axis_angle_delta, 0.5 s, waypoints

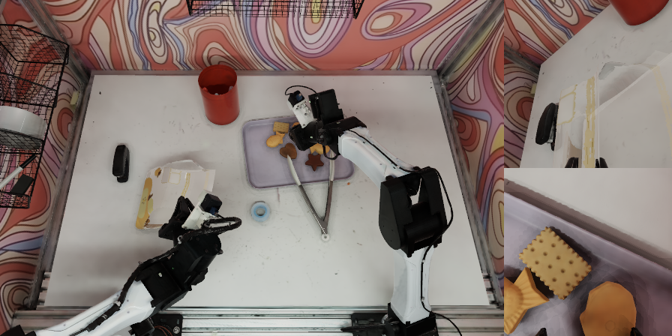R 517 -100 32, 45 31 -83, 55 -84 -2, 50. L 274 196 141, 92 21 -32, -7 -74 -67, 12. Camera 34 34 906, 39 0 -92, 0 -100 0

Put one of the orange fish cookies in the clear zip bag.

right position: 0.9 -0.5 -2.4; rotation: -0.06 -0.35 -0.94 4.2; gripper: 4.5
left position: 0.0 0.0 0.0; gripper: 0.0
